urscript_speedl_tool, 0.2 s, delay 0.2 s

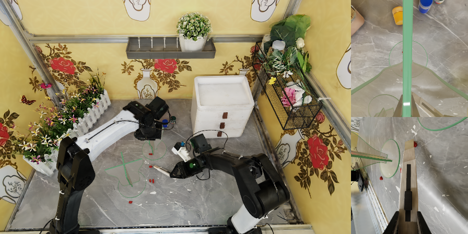R -1 826 373, -74 67 -6, 57 68 46, 25. L -102 738 508, 0 95 30, 100 1 -4, 5. Camera 894, 0 76 64, 100 -1 0

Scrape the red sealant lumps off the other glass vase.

speedl(in_tool([0.021, 0.020, -0.025, -0.04, 0.11, 0.04]), a=5) # right
rq_move(255) # right
speedl(in_tool([0.000, 0.000, 0.000, 0.00, 0.00, 0.00]), a=5) # left
rq_move(255) # left
